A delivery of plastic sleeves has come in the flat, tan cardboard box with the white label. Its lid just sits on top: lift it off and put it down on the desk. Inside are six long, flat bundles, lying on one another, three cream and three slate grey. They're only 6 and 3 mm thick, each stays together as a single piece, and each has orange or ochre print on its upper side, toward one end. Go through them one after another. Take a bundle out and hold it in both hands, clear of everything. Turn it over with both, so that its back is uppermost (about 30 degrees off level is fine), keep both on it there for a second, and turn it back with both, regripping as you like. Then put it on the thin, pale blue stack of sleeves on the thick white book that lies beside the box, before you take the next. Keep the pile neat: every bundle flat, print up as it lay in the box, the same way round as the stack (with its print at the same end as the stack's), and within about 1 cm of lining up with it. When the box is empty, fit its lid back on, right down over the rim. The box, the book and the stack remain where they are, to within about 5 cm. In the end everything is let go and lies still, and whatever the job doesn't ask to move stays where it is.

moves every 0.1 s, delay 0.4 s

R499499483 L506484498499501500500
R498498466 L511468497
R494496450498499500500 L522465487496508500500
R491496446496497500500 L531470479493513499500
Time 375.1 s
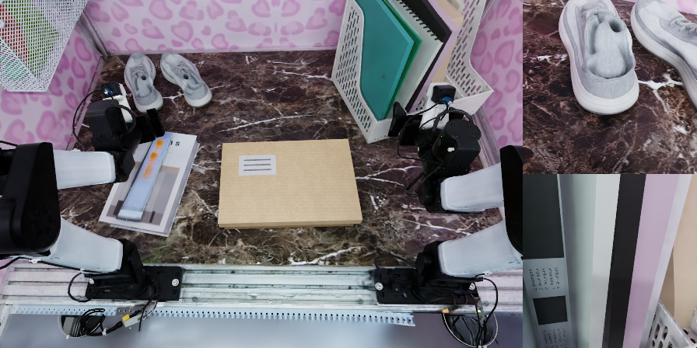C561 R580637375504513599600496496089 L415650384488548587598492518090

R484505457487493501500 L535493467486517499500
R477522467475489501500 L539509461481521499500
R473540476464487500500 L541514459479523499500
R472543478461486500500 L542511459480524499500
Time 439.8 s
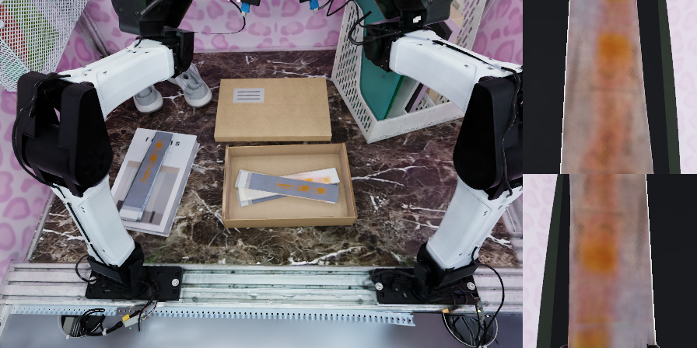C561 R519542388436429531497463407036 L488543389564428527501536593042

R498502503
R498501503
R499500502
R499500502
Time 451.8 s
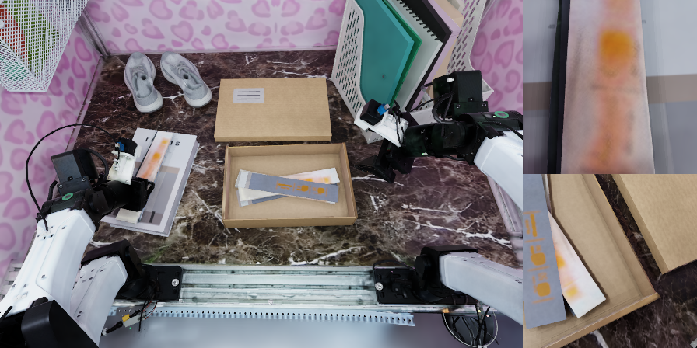C561 R546635343441572537542488590089 L423661341516577561597501474042

L497500502
L496500502499497499490
L496500502
L497501501
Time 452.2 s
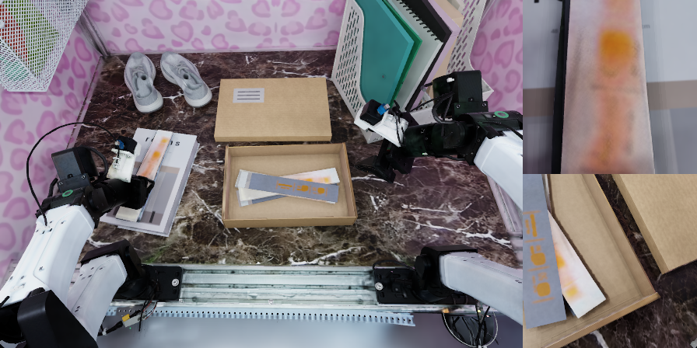C561 R546635343441572537542488590089 L423661342516578561597500474042

L498501500
L498501500
L498501499
hold
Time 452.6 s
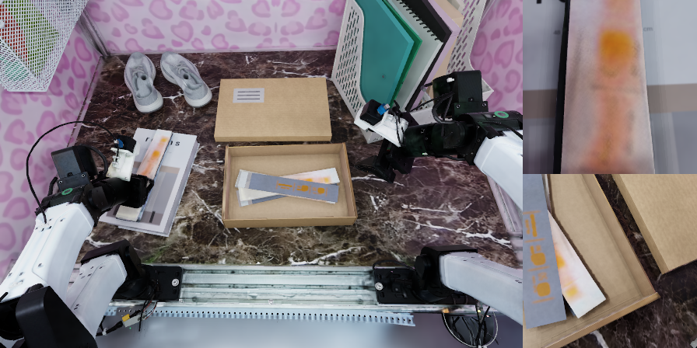C561 R546635343441572537542488590089 L422661343516578561597499476042

L499501499500500500527
L500501499500500500527
L500501499499501500520
hold
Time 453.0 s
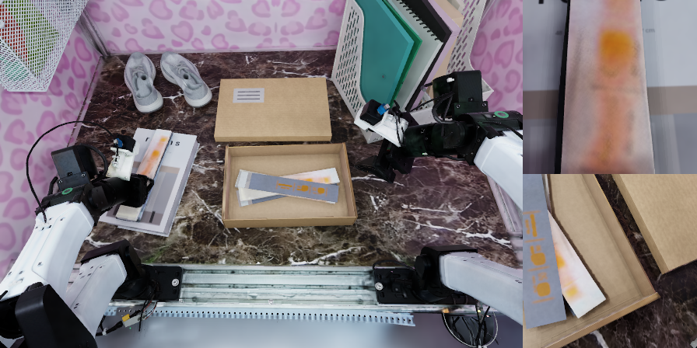C561 R546635343441572537542488590089 L422661343516578561597499476042

L502499500
L502498501
L502487502509501503500
L501478503517501506500
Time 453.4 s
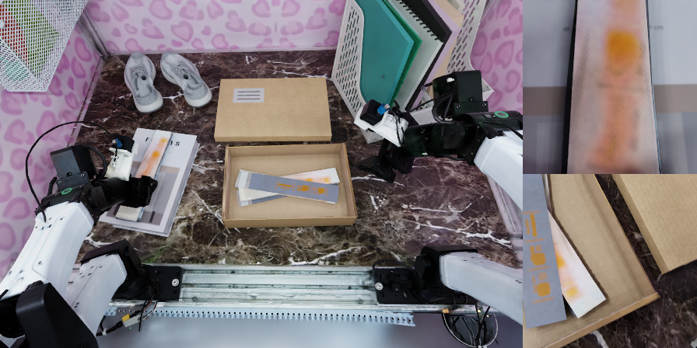C561 R546635343441572537542488590089 L421662342514579560597499478067

L505471502521503508500
L508472501521505508500
L522480501509512504500
L534490499498519502500
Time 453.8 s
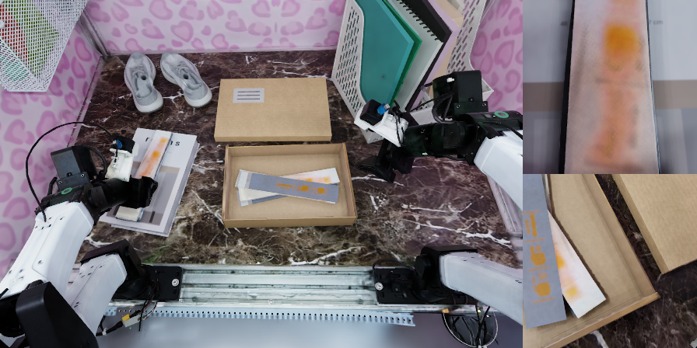C561 R546635343441572537542488590089 L421661342514577562597501478067

L543491500491524501500
L541484502491524501500
L541482503492524501500
L541484501492524501500
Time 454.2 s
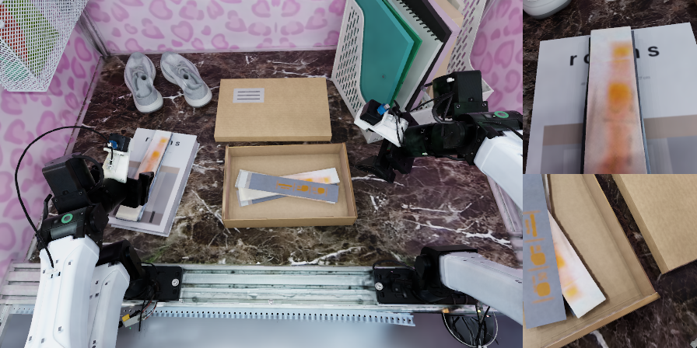C561 R546635343441572537542488590089 L425651343513563577595514473067

L542485500492524501500
L543484499492525500500
L543484499492525500500
L544484499492526500500
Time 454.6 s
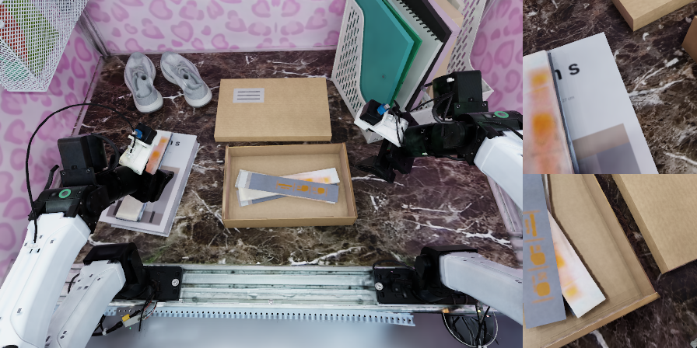C561 R546635343441572537542488590089 L440646343532572562583510445067

L546487498494527500500
L546489497495527499500
L546492496496528499500
L547492497498528498500
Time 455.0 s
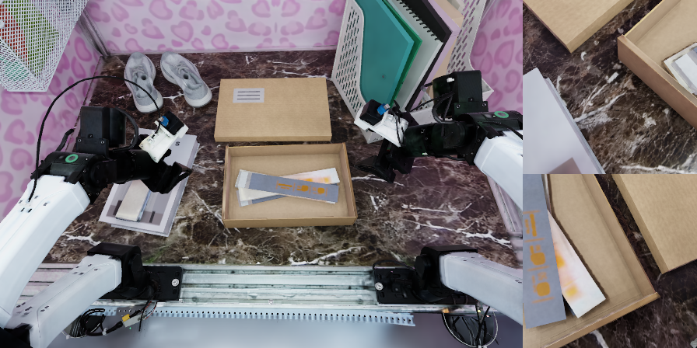C561 R546635343441572537542488590089 L452642343544578544566505425067

L548494498499528498500
L548496497500529498500
L547495497500529498500
L547495497500529498500
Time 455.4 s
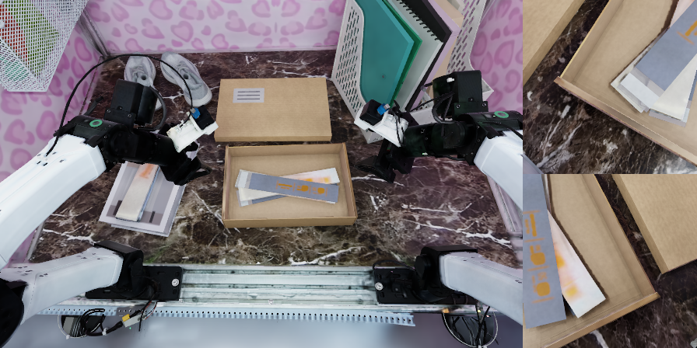C561 R546635343441572537542488590089 L464641343551581528547501411067

L547495496500529498500
L547496495499529498500
L543497494499528498500
L540498493498527498500
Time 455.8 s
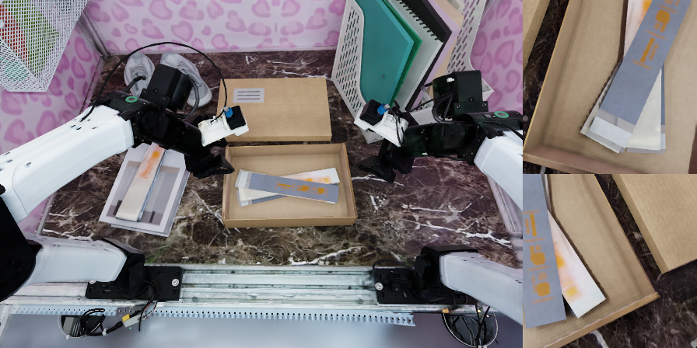C561 R546635343441572537542488590089 L478641344556582512520500402067

L526498491498519498500
L514498489497512498500
L505498488497506498500
L504498490497504498500
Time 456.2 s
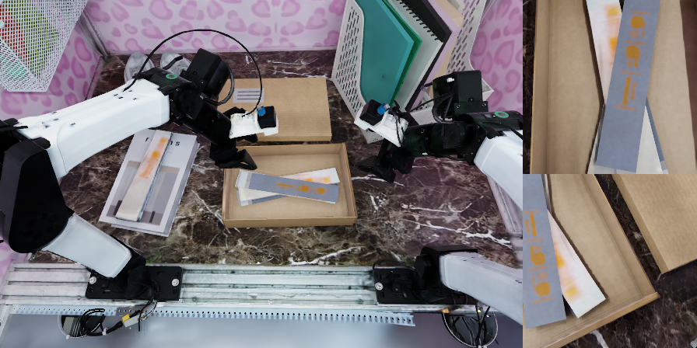C561 R546635343441572537542488590089 L492640345557582497493501400067

L505497492497503498500
L505497492497503498500
L505497493498503498500
L504498496
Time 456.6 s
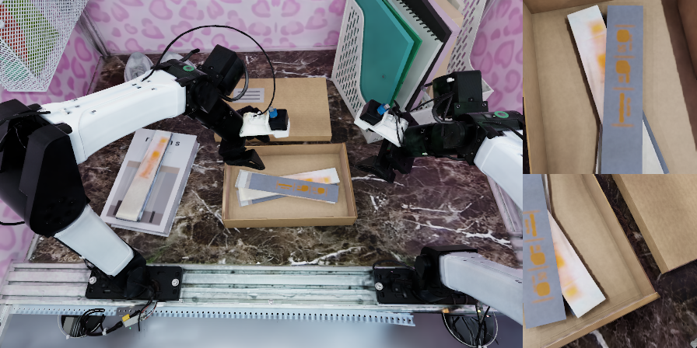C561 R546635343441572537542488590089 L495641344556582492482502402067

L502499499
hold
hold
hold
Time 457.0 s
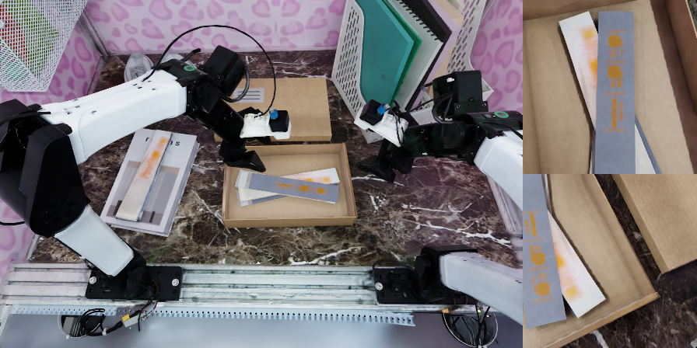C561 R546635343441572537542488590089 L496640342557581488480500402067

L500502500
hold
hold
hold
